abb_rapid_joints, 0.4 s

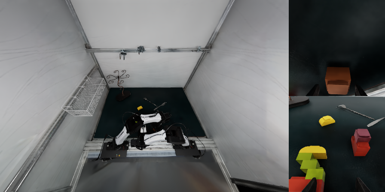R joints 90 122 77 -47 65 92, 149 67 68, 91 0 -42, 0 -100 0, 55. L joints -68 126 98 -71 2 -20, 140 -50 32, -10 12 -99, -73 -68 -1, 53. Camera -133 65 886, 64 -1 -77, -2 -100 0
T_ROB_R: MoveAbsJ [90.1,121.6,76.9,-47.0,65.0,91.8], vmax, fine, tool0;
T_ROB_R: g_MoveTo 55.2;
T_ROB_L: MoveAbsJ [-67.7,126.0,98.1,-70.6,2.5,-20.2], vmax, fine, tool0;
T_ROB_L: g_MoveTo 52.9;

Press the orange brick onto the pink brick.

T_ROB_R: g_MoveTo 56.2;
T_ROB_L: MoveAbsJ [-67.8,125.8,94.8,-65.9,2.6,-20.2], vmax, fine, tool0;
T_ROB_L: g_MoveTo 54.0;
